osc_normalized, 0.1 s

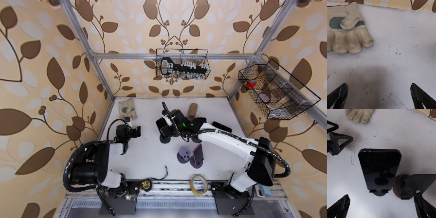R 307 42 182, 51 42 -75, 64 -77 1, 92. L 368 291 61, 84 -10 -54, -5 -99 12, 93. Camera -61 63 802, 64 1 -77, 1 -100 0

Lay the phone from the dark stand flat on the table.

[0.000, 0.000, 0.000, -0.002, 0.004, 0.003, -1.00, 0.000, 0.000, 0.000, 0.000, 0.000, 0.000, -1.00]
